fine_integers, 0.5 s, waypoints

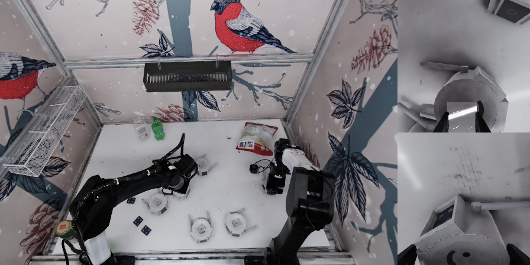R 315 -374 49, -1 -1 -100, 94 -34 -1, 94. L 299 54 70, 31 2 -95, -29 -95 -11, 28. Camera -97 -62 895, 65 2 -76, 0 -100 -3
31520,-37396,4851,25729,18021,-223,9442,29855,5446,7018,-30016,4761,-4659,2752

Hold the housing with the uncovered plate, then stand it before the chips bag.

31601,-32322,9469,23885,20379,-199,9510,27041,7975,14078,-29782,9252,-4773,2232
